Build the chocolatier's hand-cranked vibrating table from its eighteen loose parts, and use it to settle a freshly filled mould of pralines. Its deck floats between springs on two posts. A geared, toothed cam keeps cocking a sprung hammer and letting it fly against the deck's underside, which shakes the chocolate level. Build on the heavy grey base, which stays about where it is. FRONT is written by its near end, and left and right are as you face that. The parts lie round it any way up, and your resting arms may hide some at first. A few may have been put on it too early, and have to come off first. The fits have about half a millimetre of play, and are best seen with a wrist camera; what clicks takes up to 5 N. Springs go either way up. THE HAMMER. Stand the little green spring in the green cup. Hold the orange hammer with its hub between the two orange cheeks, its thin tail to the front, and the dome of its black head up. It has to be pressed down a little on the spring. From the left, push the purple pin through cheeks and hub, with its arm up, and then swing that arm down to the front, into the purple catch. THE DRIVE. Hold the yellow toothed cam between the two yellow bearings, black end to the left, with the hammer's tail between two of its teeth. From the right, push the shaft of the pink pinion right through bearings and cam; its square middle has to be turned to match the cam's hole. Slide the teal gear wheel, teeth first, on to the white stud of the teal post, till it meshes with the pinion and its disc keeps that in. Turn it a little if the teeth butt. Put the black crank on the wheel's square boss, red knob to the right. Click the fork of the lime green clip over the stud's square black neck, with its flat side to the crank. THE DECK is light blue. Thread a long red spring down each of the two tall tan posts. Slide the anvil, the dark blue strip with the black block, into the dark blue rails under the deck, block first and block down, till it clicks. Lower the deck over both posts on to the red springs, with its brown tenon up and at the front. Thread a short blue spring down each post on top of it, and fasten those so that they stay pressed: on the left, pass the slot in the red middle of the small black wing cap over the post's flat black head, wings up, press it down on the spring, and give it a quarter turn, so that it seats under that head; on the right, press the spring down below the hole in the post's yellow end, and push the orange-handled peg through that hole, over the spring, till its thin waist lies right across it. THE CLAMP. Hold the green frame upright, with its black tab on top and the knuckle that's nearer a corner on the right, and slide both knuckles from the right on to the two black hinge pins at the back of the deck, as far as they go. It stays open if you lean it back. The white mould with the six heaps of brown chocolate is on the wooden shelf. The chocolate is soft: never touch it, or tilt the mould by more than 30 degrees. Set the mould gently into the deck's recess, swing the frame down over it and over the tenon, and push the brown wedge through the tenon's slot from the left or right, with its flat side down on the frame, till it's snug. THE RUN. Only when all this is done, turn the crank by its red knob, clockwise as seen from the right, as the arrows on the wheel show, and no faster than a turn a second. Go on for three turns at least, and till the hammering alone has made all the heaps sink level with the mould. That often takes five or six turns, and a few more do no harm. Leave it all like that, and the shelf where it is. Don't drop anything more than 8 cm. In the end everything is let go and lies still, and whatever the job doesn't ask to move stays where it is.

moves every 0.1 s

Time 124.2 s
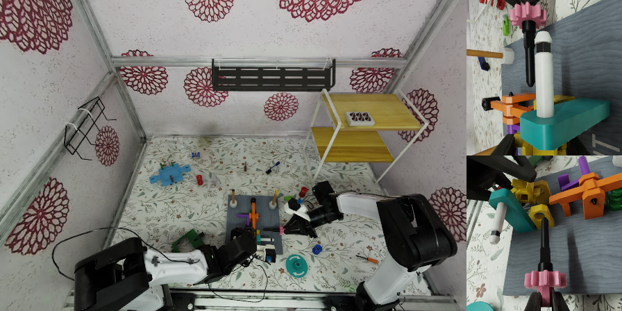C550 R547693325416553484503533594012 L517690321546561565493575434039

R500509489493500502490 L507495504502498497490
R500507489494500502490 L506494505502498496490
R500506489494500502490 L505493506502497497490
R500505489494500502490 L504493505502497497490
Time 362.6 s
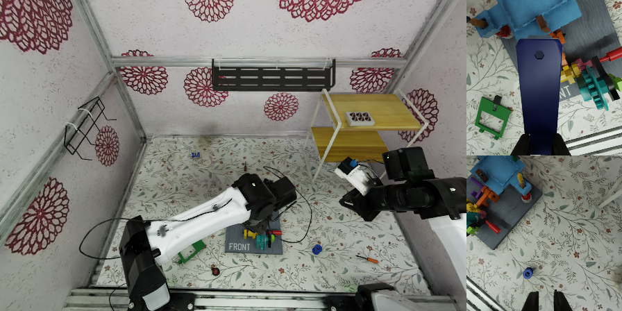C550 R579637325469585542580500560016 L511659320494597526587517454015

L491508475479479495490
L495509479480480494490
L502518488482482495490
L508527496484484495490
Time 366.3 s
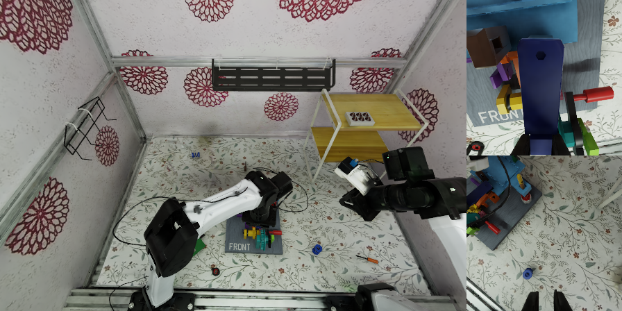C550 R579637325469585542580500560016 L522679324506600501598494481015

L495499497
L497500498
L498501499
hold
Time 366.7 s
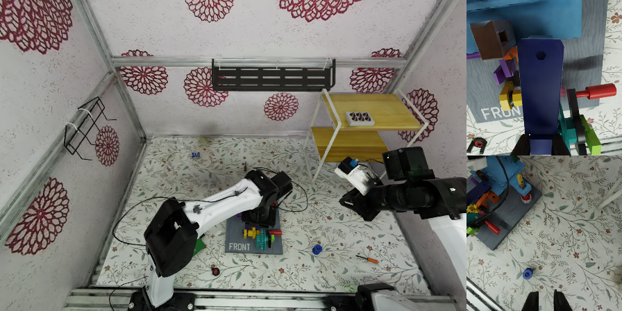C550 R579637325469585542580500560016 L522679324505600500598495481015

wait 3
L498501498500499501490
L497500495500498503490
L497500492500497504490
L497500490500497504490
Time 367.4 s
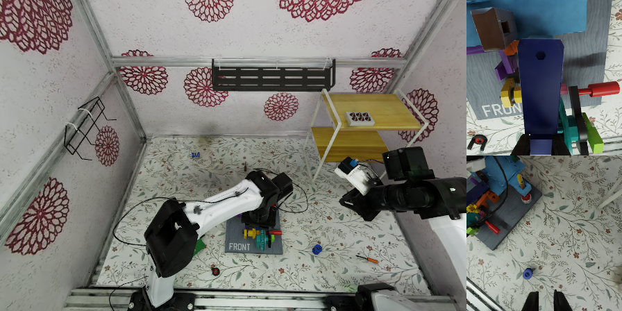C550 R579637325469585542580500560016 L521679322503600500598497482015

L497500492500497503490
L496500495501497502490
L493501499501497501490
L490502501
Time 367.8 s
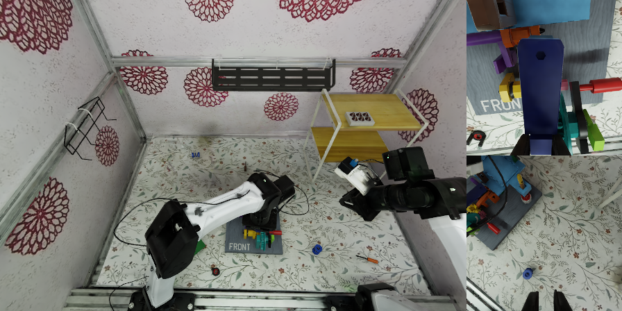C550 R579637325469585542580500560016 L521679321501600499599498484015

L488502501
L488500501
L490500503502499499490
L493500504503499498490
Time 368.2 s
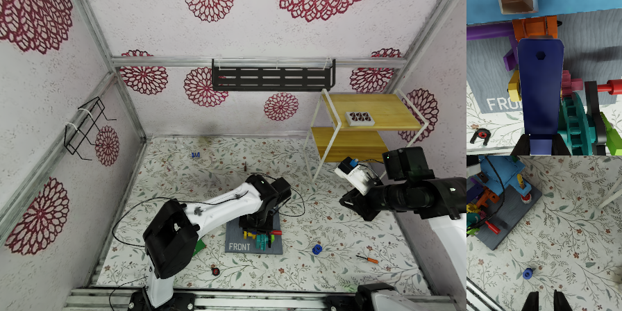C550 R579637325469585542580500560016 L518681320499600498599500485015

L497502504503500498490
L498503504503500498490
L498504505503500498490
L497505504503500498490
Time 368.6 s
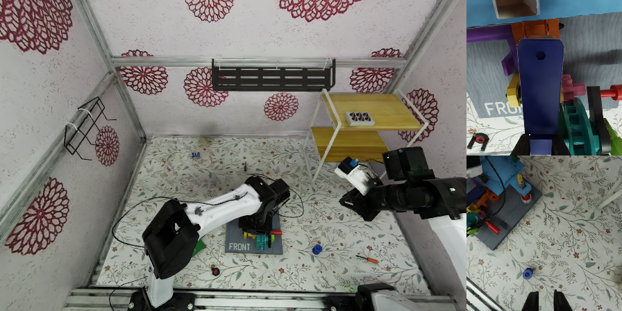C550 R579637325469585542580500560016 L518683320500600498599500485015

L496504503502500499490
L495502503
L496499503
L496499503
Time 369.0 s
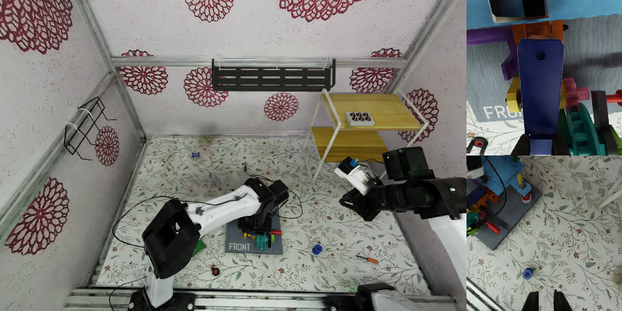C550 R579637325469585542580500560016 L518685320500600498599500485015

L496498502
L497497502
L496497502
L496497502
